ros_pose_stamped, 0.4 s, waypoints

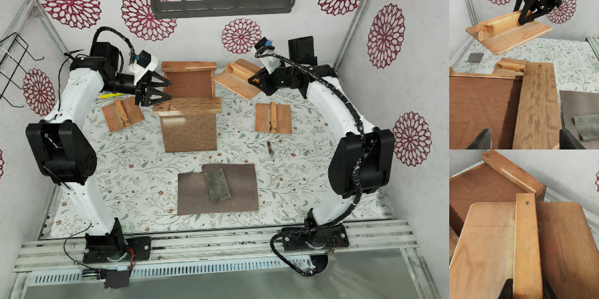R 434 -148 275, 56 64 -52, 72 -69 -6, 19. L 399 124 281, 7 -93 -35, -100 -8 1, 55. Camera -186 -29 861, 53 -2 -85, -6 -100 -2
right_pose: {position: {x: 0.4342, y: -0.1480, z: 0.2746}, orientation: {x: -0.808, y: -0.331, z: -0.437, w: 0.215}}
right_gripper: {position: 0.0192}
left_pose: {position: {x: 0.3994, y: 0.1245, z: 0.2814}, orientation: {x: 0.603, y: -0.557, z: 0.417, w: 0.390}}
left_gripper: {position: 0.0548}

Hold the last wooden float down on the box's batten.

right_pose: {position: {x: 0.4039, y: -0.0754, z: 0.2928}, orientation: {x: -0.724, y: -0.471, z: -0.401, w: 0.305}}
right_gripper: {position: 0.0000}
left_pose: {position: {x: 0.3896, y: 0.1218, z: 0.2844}, orientation: {x: 0.596, y: -0.545, z: 0.405, w: 0.429}}
left_gripper: {position: 0.0551}
